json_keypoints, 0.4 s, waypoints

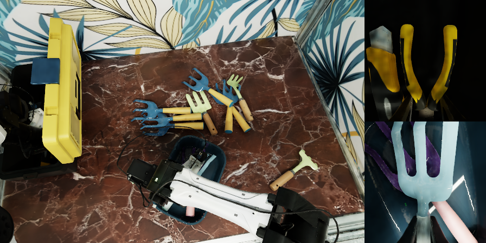R 248 -16 36, 14 -19 -97, -75 -66 2, 18. L 437 357 38, 9 -22 -97, 5 -97 23, 36. Camera 145 1 757, 39 -6 -92, -16 -99 0
{"right": {"points": [230.8, 6.1, 152.9, 261.9, -3.9, 35.8, 233.5, -28.9, 36.6]}, "left": {"points": [425.7, 384.0, 154.1, 438.4, 329.9, 44.1, 435.4, 384.4, 31.2]}}

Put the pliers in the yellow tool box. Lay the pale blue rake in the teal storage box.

{"right": {"points": [231.9, 6.6, 153.2, 257.0, -9.0, 36.5, 242.0, -22.2, 36.7]}, "left": {"points": [426.6, 380.6, 153.1, 440.4, 341.8, 40.0, 440.0, 361.1, 35.0]}}
